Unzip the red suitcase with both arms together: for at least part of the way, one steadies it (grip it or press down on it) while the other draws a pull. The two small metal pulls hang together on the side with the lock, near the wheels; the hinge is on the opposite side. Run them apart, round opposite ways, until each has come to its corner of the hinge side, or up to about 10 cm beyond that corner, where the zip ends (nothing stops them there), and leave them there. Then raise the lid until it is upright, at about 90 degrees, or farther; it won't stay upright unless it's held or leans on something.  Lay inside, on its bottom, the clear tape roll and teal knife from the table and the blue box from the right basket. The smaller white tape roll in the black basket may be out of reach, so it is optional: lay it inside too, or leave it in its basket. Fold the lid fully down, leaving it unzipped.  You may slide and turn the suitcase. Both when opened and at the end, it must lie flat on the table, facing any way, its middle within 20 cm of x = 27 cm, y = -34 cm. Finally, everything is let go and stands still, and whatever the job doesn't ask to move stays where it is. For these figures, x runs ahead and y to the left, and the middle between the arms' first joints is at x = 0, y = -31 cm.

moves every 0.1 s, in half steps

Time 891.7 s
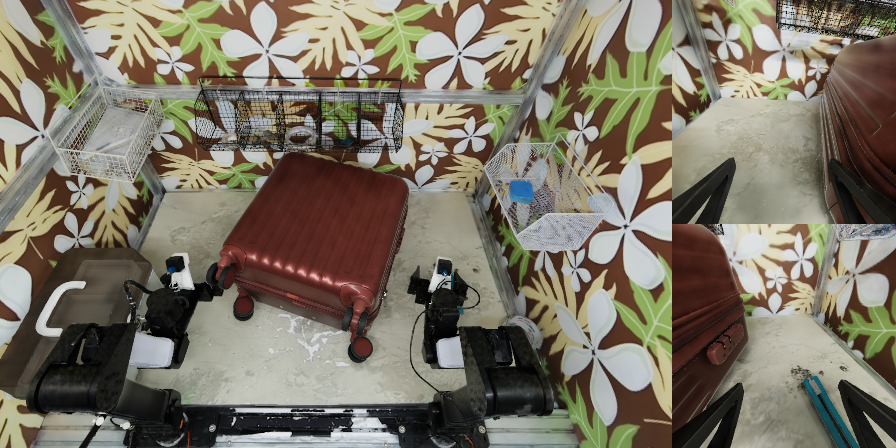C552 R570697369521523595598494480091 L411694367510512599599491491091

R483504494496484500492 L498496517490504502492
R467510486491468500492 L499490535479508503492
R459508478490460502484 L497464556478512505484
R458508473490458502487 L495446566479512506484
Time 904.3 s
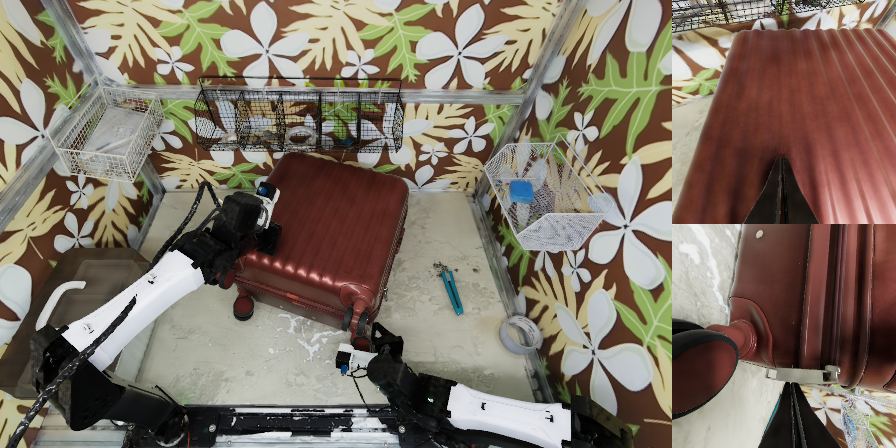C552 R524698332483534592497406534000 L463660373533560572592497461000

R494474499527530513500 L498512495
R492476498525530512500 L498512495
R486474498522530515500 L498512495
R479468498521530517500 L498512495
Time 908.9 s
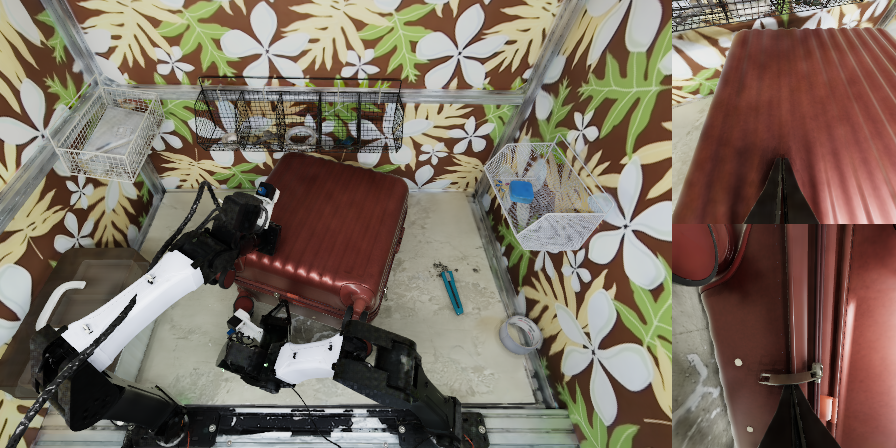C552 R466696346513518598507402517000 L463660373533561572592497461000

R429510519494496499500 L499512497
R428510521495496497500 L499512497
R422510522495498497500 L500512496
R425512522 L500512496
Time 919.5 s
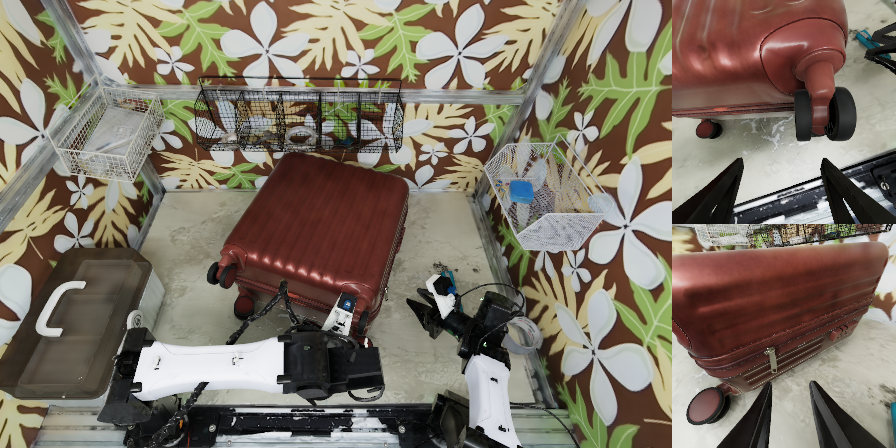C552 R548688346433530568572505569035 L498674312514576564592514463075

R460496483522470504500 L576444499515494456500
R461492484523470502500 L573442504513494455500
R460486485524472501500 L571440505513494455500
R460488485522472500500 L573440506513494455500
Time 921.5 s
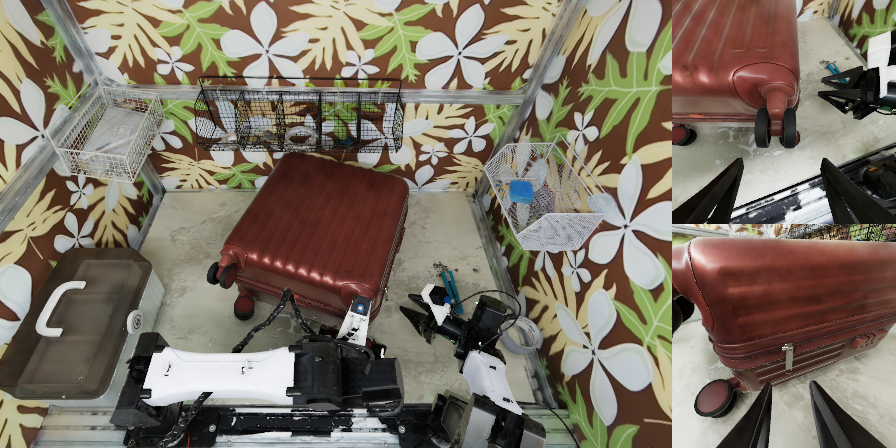C552 R543691344423522560562501579035 L509668311525568569594499466075

hold
hold
L496500500
L496500500
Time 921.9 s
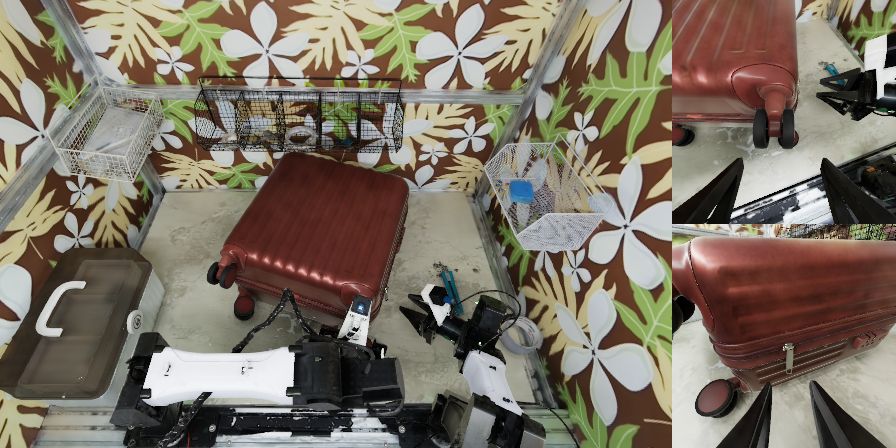C552 R543691344423522560561501579035 L510668311526568569594498466075

L496500498
L496500498
L496502500
L496502500
L496502498
L496504498
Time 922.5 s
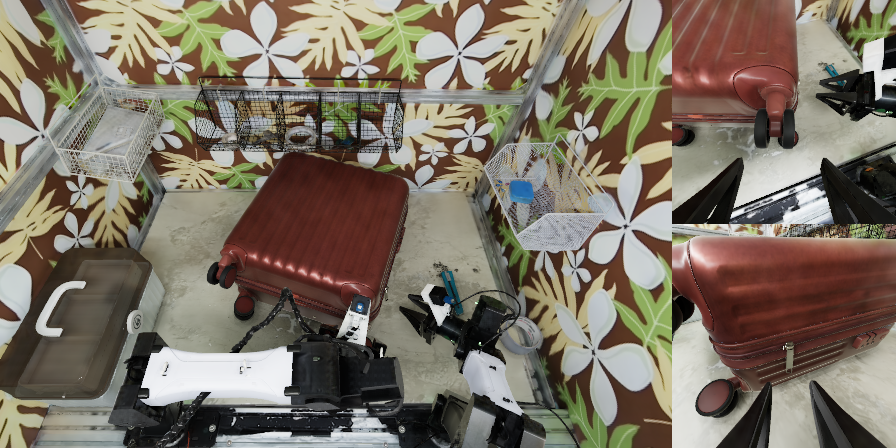C552 R543692344423522560562502579035 L510667311526568569594497466075

L498506499
L498504499
L498504499
R499494520504504500500 L506508512500502500500
R498488537509510500500 L514510522500506500500
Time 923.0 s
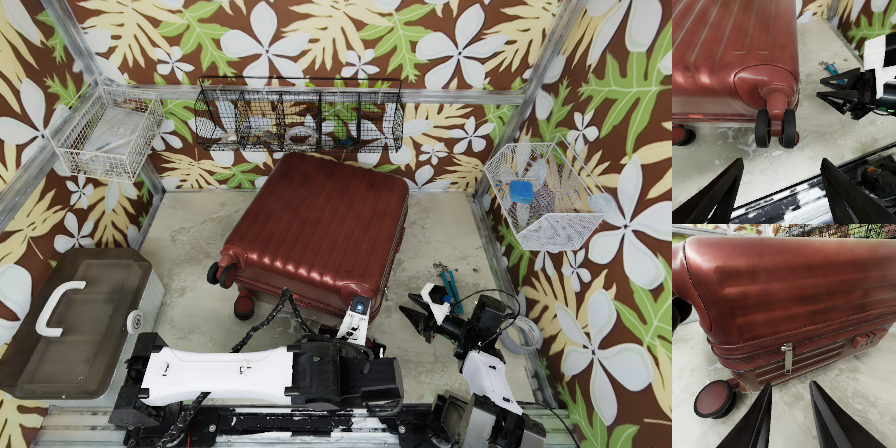C552 R543691345423522560562502578035 L509668311526568569594498466075

R491492542511510501500 L517514533
R488498539508512502500 L519514538
R486498538508510502500 L517518537
R484498537509510500500 L519524534
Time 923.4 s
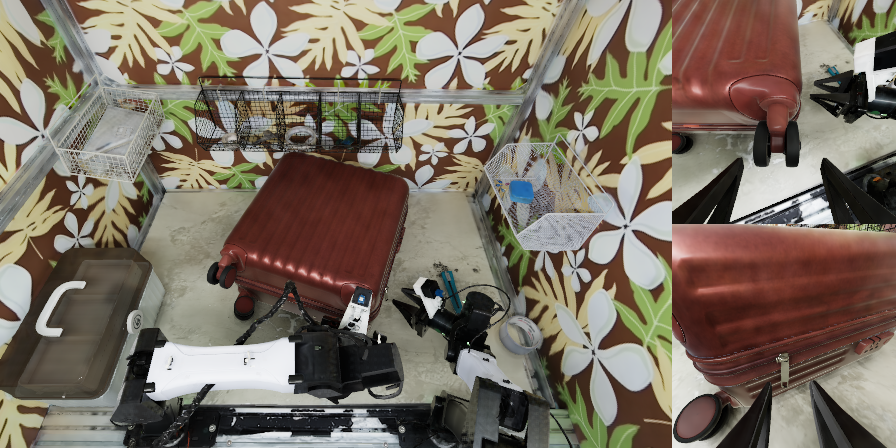C552 R539693349424521562563502577035 L510669316526567569594499466075

R482502529504506500500 L517528528
R477508520503502499500 L514530527498502499500
R487504514 L512524517
R497502510 L513516511
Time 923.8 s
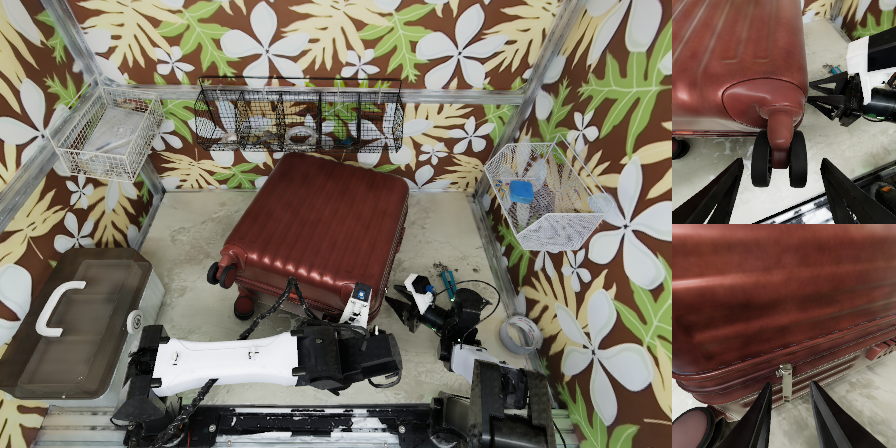C552 R535694352424522561563503578035 L511672319526567569594499466075

R505498507504504500495 L513512506498504499492
R505498504504504500495 L511512505497504501492
R503500504503502499493 L509514504497502501484
R504502502503502499493 L509512504497502501484
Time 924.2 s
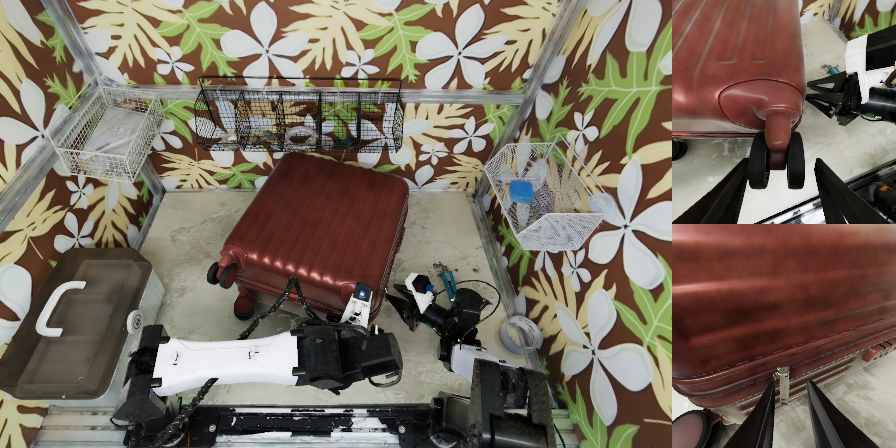C552 R535693352424521562564502577030 L511672319527567569594498465063

R502502501501502498493 L507512503497502501484
R502502501501502498493 L508512502497502501484
R502502501500500500493 L509510500497502501484
R501500498502500501493 L513510495498502499484
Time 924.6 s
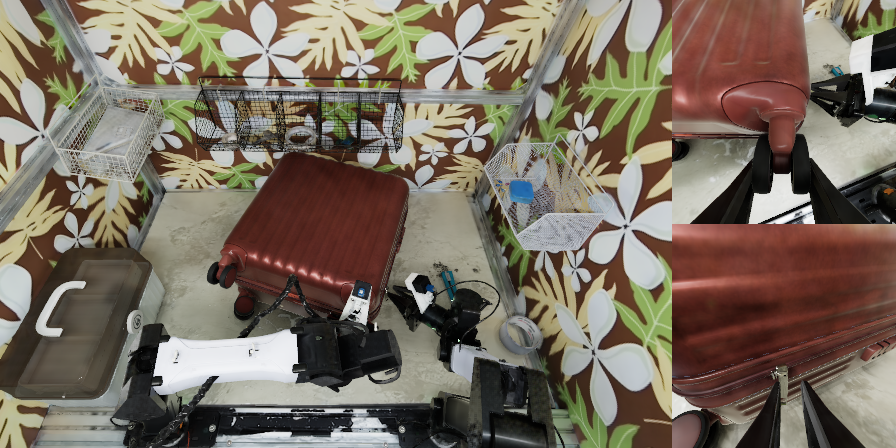C552 R536694353425521563564502577018 L510672320526568569594499466046

R501500498500500500493 L512508497498502499492
R501500498500500500493 L511508496498502499492
R500498500500500500495 L511508496498502499492
R500498500500500500495 L511508496
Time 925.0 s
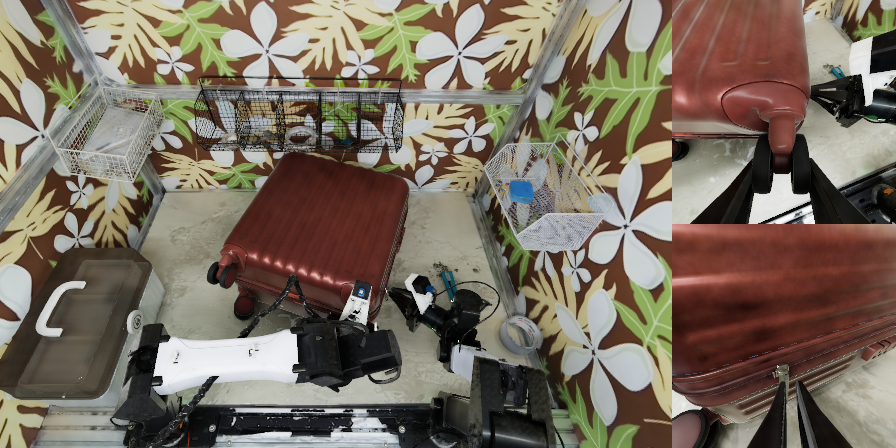C552 R536694352425521563564502577008 L510672320526568569594499466046

R500498500500500500495 L510508498
R502498501500500500495 L509508500
R500498500500500500495 L509506500
R500498500500500500495 L509506500
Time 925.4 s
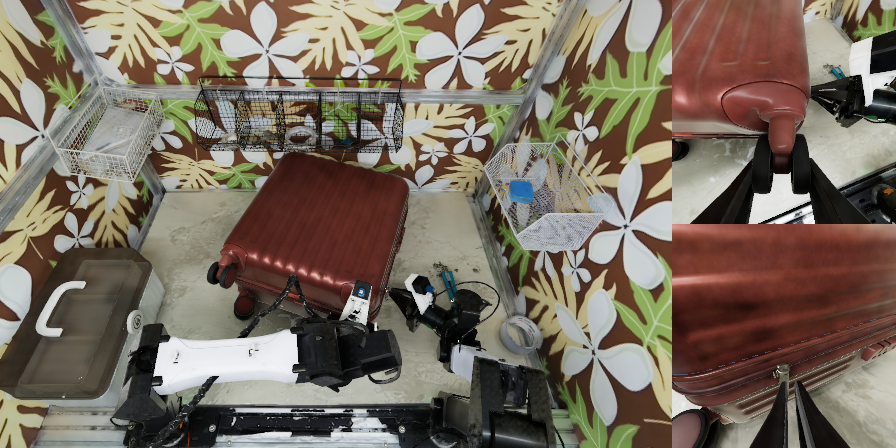C552 R536694352425521563564501577007 L510672320526568569594499466046

R498498499500498500506 L509506500
R502494510504498502500 L509508500
R504490520505498503500 L510506498
R510488543507498503500 L510506498
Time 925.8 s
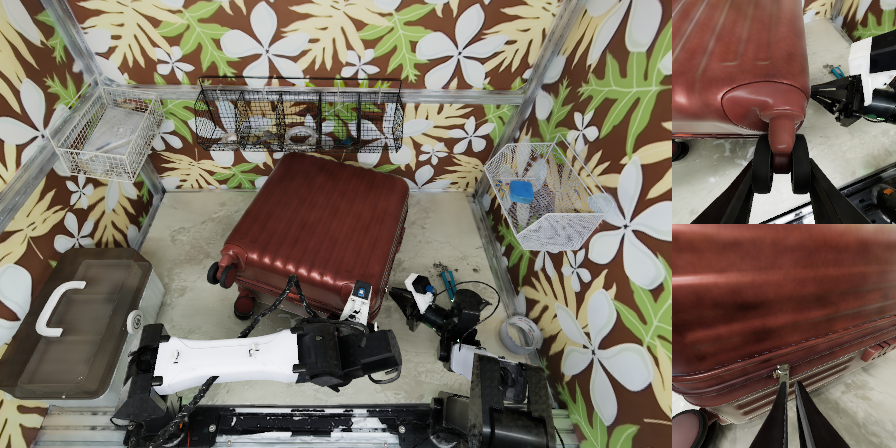C552 R536694353425521563564501577007 L511672321526567569594499466046

R518488564508498506500 L510506498
R526490584506500505500 L509506500
R529492592504502506500 L509506500
R526492579502502505500 L509508500
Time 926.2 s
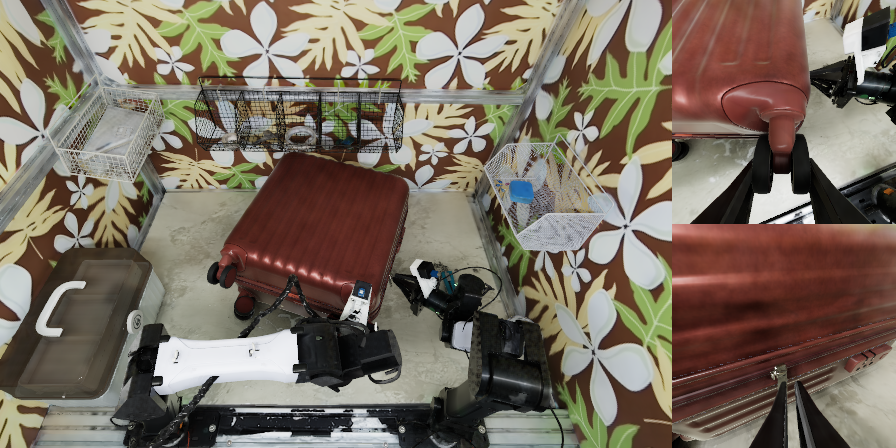C552 R540694364423517562563501578007 L511672321526567569594499466046

R525496581 L510506498
R528500585500502504500 L510506498
R527500582498504504500 L509506500
R528502585496504505500 L509508500
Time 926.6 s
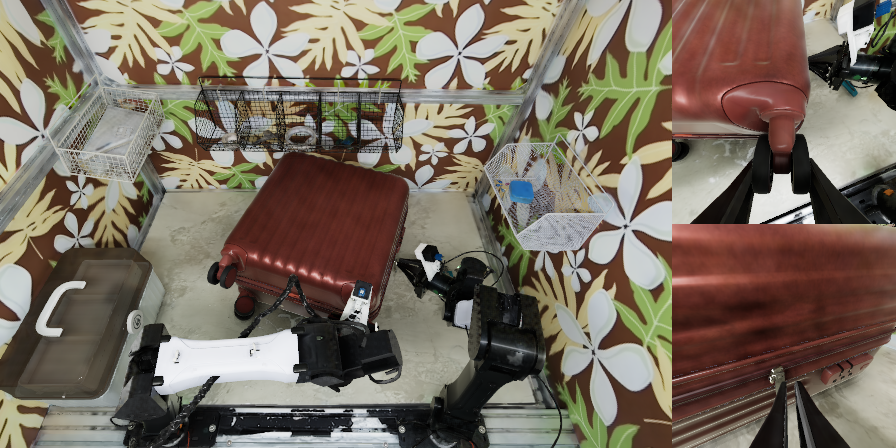C552 R543694376422516561562501579007 L511672321526567569594499466046

R529504587494506504500 L507506499
R527504582494504504500 L506506496
R528506585494504504500 L504508495
R530506585494504504500 L503506495
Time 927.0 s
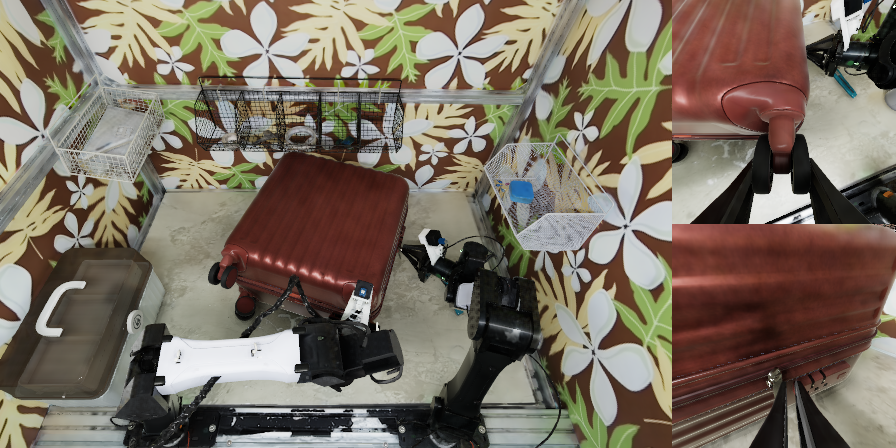C552 R547694388422515561562501579007 L511672321526567570594499466046

R527506582494504504500 L502506496
R527504577495506502500 L502506496
R524504569495506502500 L502506496
R523504567497506501500 L502506496
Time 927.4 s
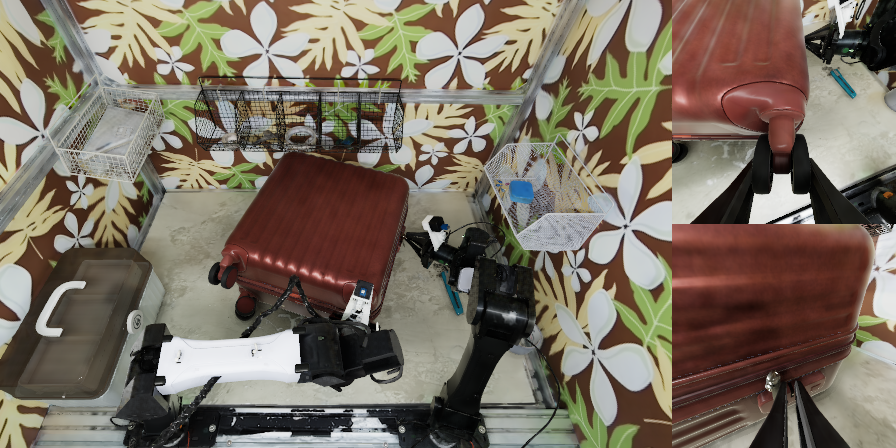C552 R551694398422515561562502579007 L512672321527566570594498466046

R520504559497506501500 L500508496
R518502551497506501500 L500506496
R513504537497506501500 L500506496
R513502533497506501500 L500506496
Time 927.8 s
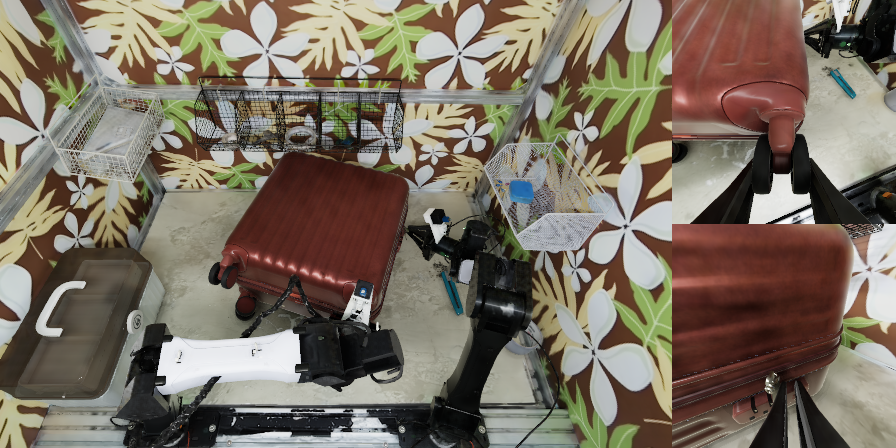C552 R552694403422515561562502579007 L512672321527566570594498466046

R513502533497506501500 L499506497
R514502536 L500508496
R514502536 L500506496
R514502536 L500506496
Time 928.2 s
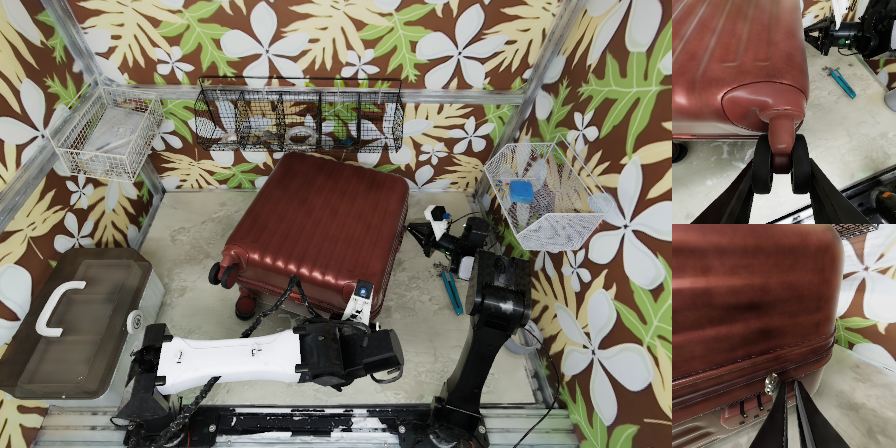C552 R553694406422516561562502579007 L512672321527566570594498466046

R513502533500506500500 L499506497
R511502528 L500506496
R509502522 L500506496
R508502520 L500506496
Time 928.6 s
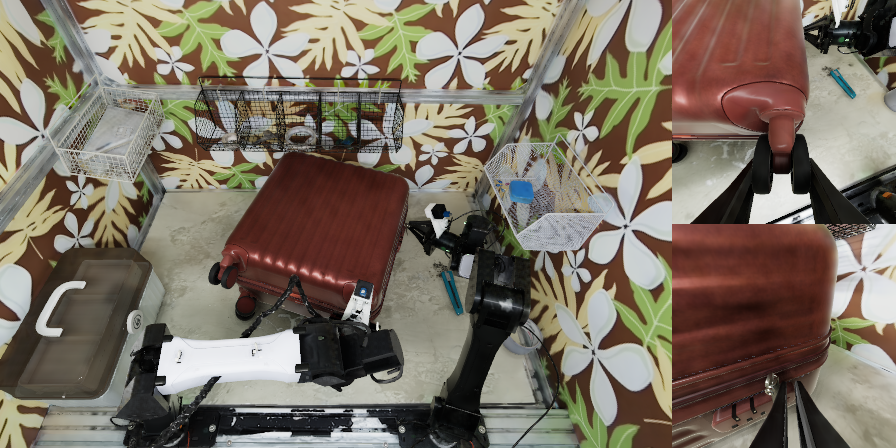C552 R554694407422516561562502579007 L512672321527566570594498466046

R508502520 L500506496
R508502520 L500506496
R508502520 L500506496
R508502515 L499506497
R506502510 L499506497
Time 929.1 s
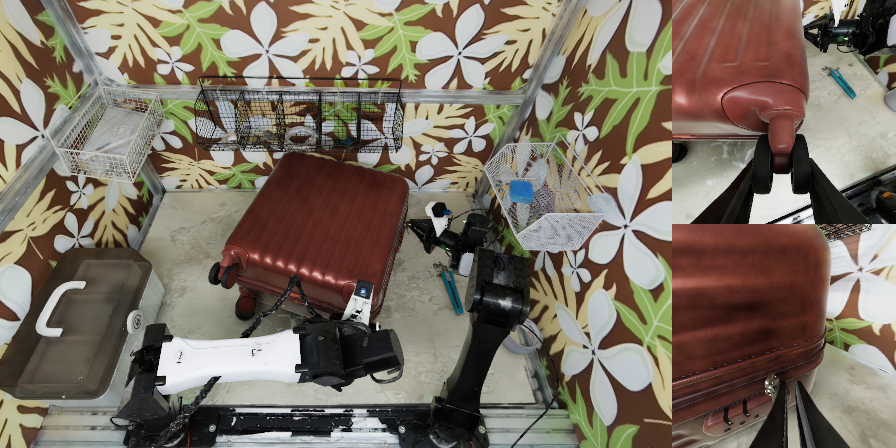C552 R554694409423516562563502578007 L512672321527566570594498466046

R504502506 L500506496
R505502504 L500506496
R503502504 L500506496
L500506496
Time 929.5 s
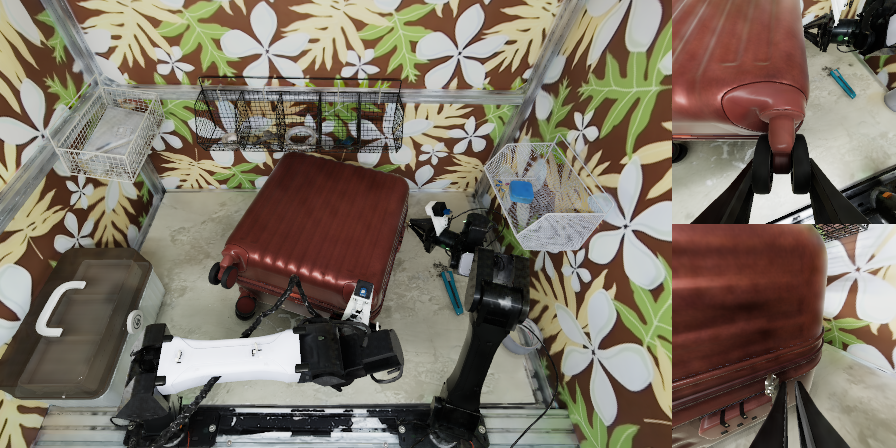C552 R555694410423515562563502577007 L512672321527566570594498466046

L500506496
L500506496
L500506496
R500500496 L498506495497504501490
R501500494 L498506495497506501490
R502500486502498501500 L491506491497510501490
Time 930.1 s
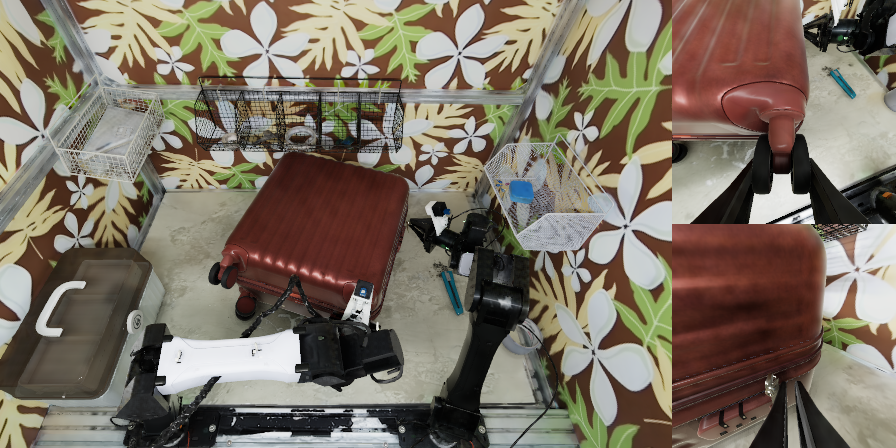C552 R555694410424515563564502577007 L512672321527566570594498466046

R502500477 L486506489497516501490
R502500463 L475504483497522501490
R505500449 L461504479497528507490
R509500431 L444504473498536514490
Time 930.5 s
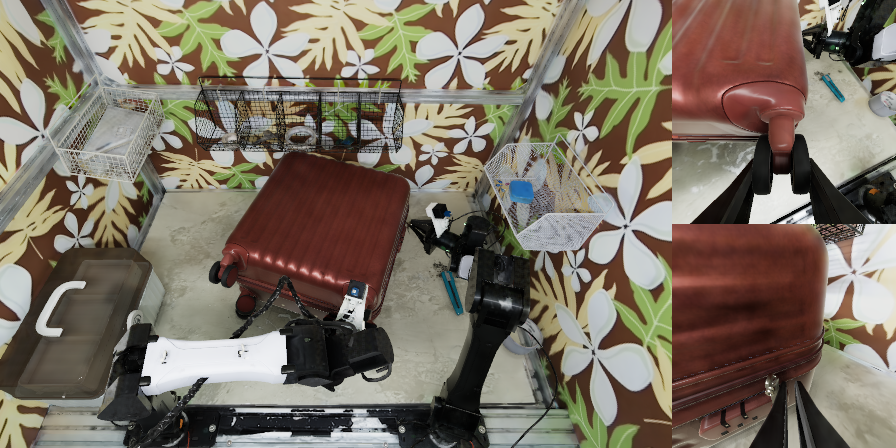C552 R556694408425515565566500575007 L511672321536563569592488463046

R510502420498492499500 L427506471500542522490
R508502406498490499500 L409506467502550528490
R502502399500488500500 L399506465503554530490
R496502389499486502500 L391506467503556530490
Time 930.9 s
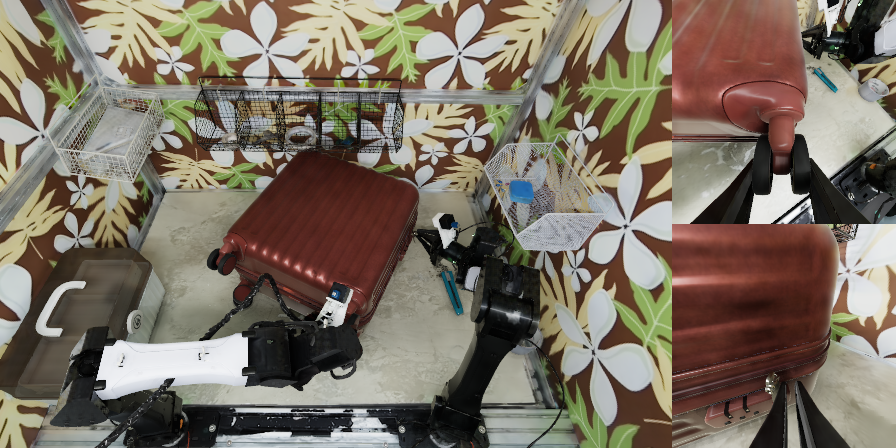C552 R559694398428516567568501573007 L502672319546563563586487450046

R492500387501484503500 L390508469505558531490
R490502387501484503500 L393510468504558529490
R489502386501484503500 L398510468503560526490
R485502384500484504500 L401510470504560524490
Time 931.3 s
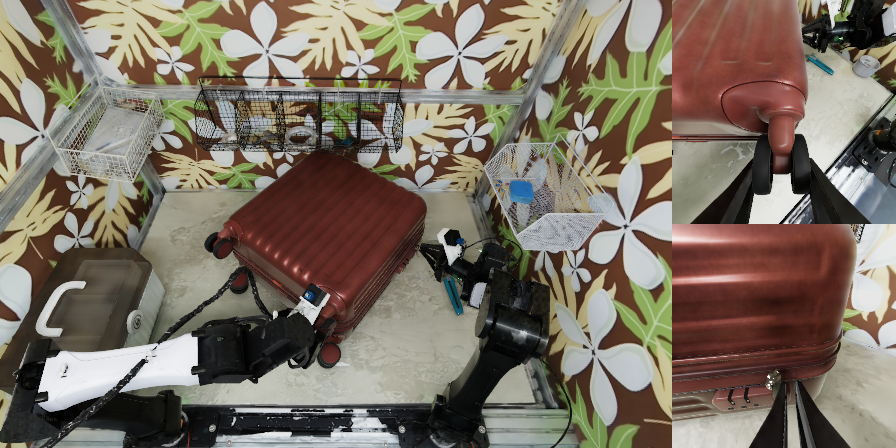C552 R560694386428517567568501573007 L489673318555564553575490434046

R481502384500484504500 L404510469503562521490
R477502382500484504500 L406510470504562520490
R474502383497484505500 L410510470504564520490
R468502382499484506500 L414510472506564516490
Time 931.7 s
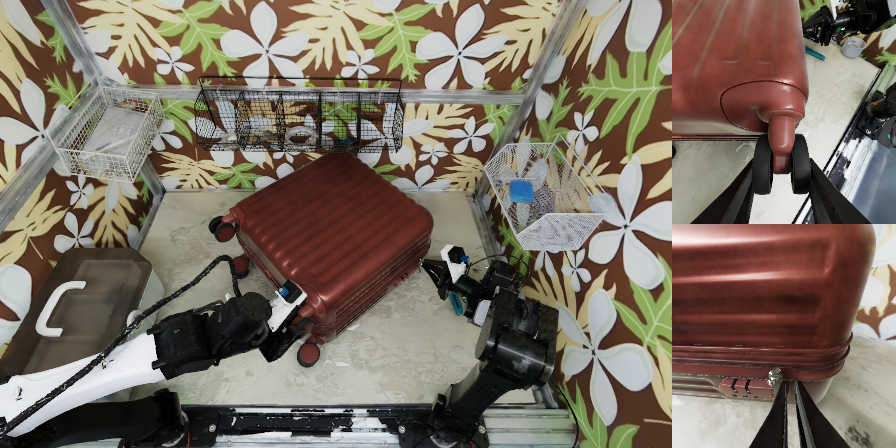C552 R560694373429518568569501573007 L476673320563566541561492421046

R462504382498482508500 L418510472506564514490
R457504382500482509500 L421508475507562512490
R453504382499480511500 L425506477508562511490
R449502384499482511500 L429506481511558510490
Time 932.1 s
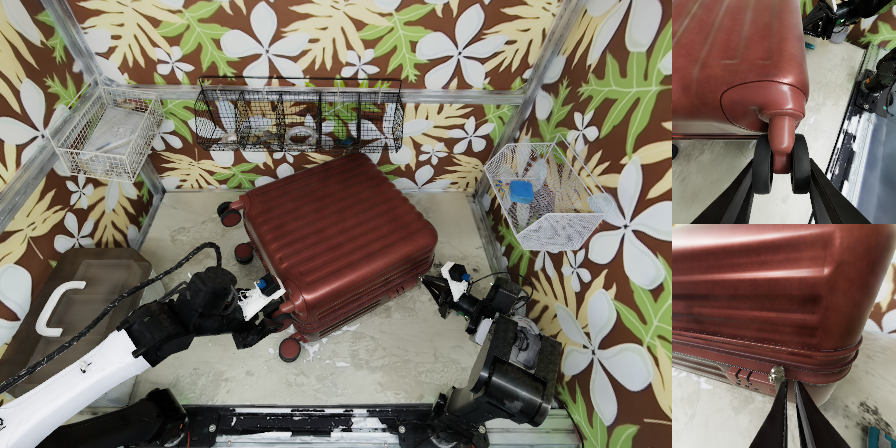C552 R558694360429520568569500572007 L465673323569566529544493411046

R448502388498482513500 L434506484513554511490
R444502391500482513500 L439504488516552512490
R442502394500482513500 L443504494521550512490
R441500398502482514500 L445498498523548511490
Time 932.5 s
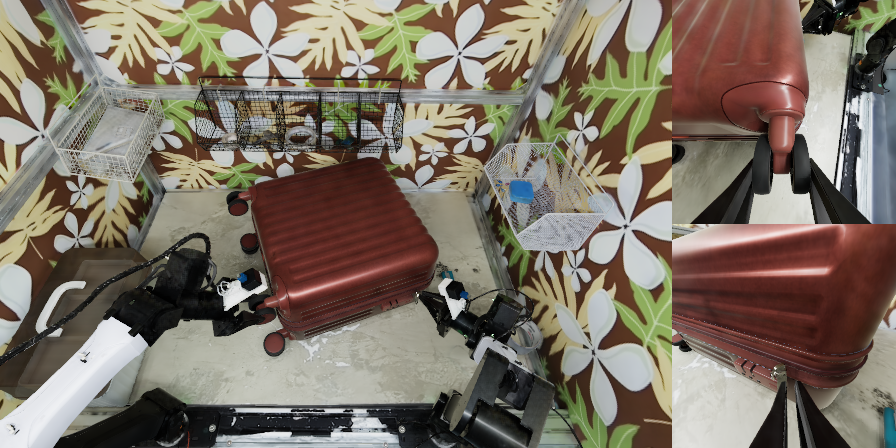C552 R554694349429521567569500572007 L456673328573566520529498404046

R438500399502482514500 L450496502526546510490
R438498403504480515500 L455498505528542511490
R436498407506480516500 L459500507528540511490
R436496411507480517500 L461502508527538513490
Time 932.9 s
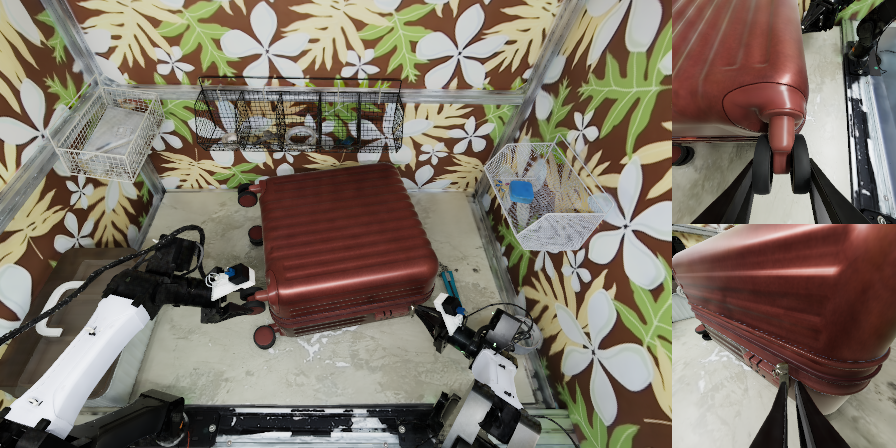C552 R550694340428522565567500574007 L450673333575565514515504401046

R437494414506482514500 L460502509527538513490
R446494432506484514500 L471502499523530513490
R452492439507486512500 L473502500519526511490
R455492447507488512500 L474502503516522512490
